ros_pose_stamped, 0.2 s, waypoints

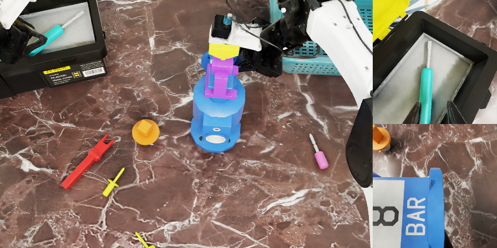R 468 -93 97, 4 56 -83, 100 -9 -2, 9. L 506 290 153, 49 -45 -75, -67 -74 0, 33. Camera 7 -2 857, 41 1 -91, 0 -100 -1
right_pose: {position: {x: 0.4681, y: -0.0932, z: 0.0974}, orientation: {x: -0.710, y: -0.641, z: -0.209, w: 0.204}}
right_gripper: {position: 0.0089}
left_pose: {position: {x: 0.5060, y: 0.2896, z: 0.1532}, orientation: {x: 0.873, y: -0.336, z: 0.331, w: 0.129}}
left_gripper: {position: 0.0328}

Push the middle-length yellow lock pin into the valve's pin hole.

right_pose: {position: {x: 0.4696, y: -0.0968, z: 0.0971}, orientation: {x: -0.713, y: -0.639, z: -0.207, w: 0.203}}
right_gripper: {position: 0.0000}
left_pose: {position: {x: 0.5062, y: 0.2899, z: 0.1829}, orientation: {x: 0.871, y: -0.337, z: 0.335, w: 0.124}}
left_gripper: {position: 0.0342}
